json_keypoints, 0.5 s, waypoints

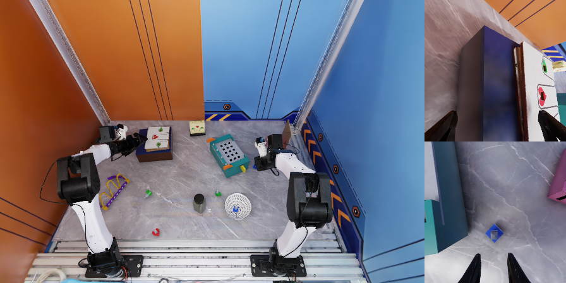R 418 -293 70, 47 13 -87, 27 -96 0, 29. L 541 319 80, 67 -45 -59, 7 -76 65, 91. Camera -134 -58 879, 65 0 -76, 0 -100 0
{"right": {"points": [361.2, -309.5, 174.2, 411.3, -269.8, 69.7, 424.7, -317.2, 69.7]}, "left": {"points": [460.9, 373.4, 151.5, 544.6, 277.3, 116.4, 537.2, 361.3, 44.1]}}

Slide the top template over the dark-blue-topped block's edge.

{"right": {"points": [361.0, -309.4, 173.9, 410.9, -269.3, 69.4, 424.6, -317.5, 69.4]}, "left": {"points": [459.3, 373.2, 134.5, 541.5, 275.3, 99.9, 533.3, 359.0, 25.6]}}
